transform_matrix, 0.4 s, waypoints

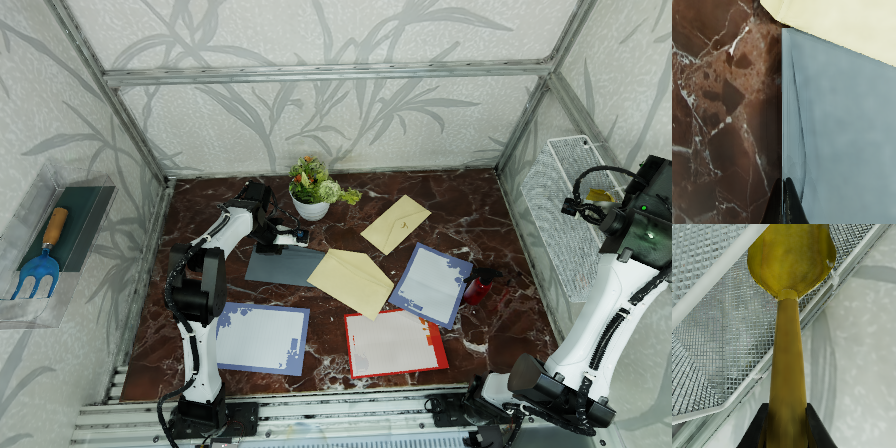R 235 -543 417, 37 -73 -57, 65 -23 72, 25. L 442 154 34, 13 -37 -92, -97 16 -20, 1. Camera -110 21 968, 55 -2 -83, -4 -100 -1
right matrix: 0.664 0.649 0.372 0.235 0.638 -0.232 -0.734 -0.543 -0.390 0.725 -0.568 0.417; gripper: 0.025
left matrix: -0.220 -0.967 0.126 0.442 -0.916 0.160 -0.368 0.154 0.336 -0.196 -0.921 0.034; gripper: 0.001

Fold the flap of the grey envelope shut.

right matrix: 0.489 0.862 0.134 0.220 0.600 -0.222 -0.769 -0.546 -0.633 0.456 -0.626 0.393; gripper: 0.000
left matrix: -0.102 -0.927 0.361 0.433 -0.945 -0.024 -0.328 0.175 0.312 -0.374 -0.873 0.031; gripper: 0.000
